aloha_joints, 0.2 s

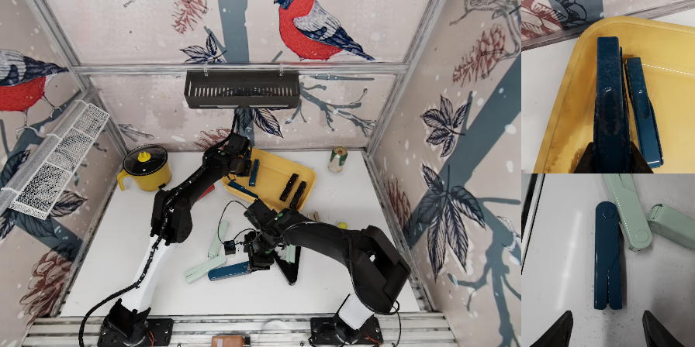R joints 46 92 59 -41 -22 -52, 184 -19 77, -10 47 -88, 98 19 -2, 60. L joints -29 149 141 -46 -8 -11, 567 16 82, 57 -15 -80, -26 -97 0, 26. Camera -128 -54 869, 65 -1 -76, -1 -100 0
[-0.505, 2.596, 2.465, -0.810, -0.134, -0.198, 0.28, 0.796, 1.602, 1.030, -0.718, -0.392, -0.900, 0.65]

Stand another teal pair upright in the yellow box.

[-0.506, 2.587, 2.422, -0.772, -0.134, -0.197, 0.07, 0.803, 1.617, 1.015, -0.682, -0.389, -0.889, 0.67]
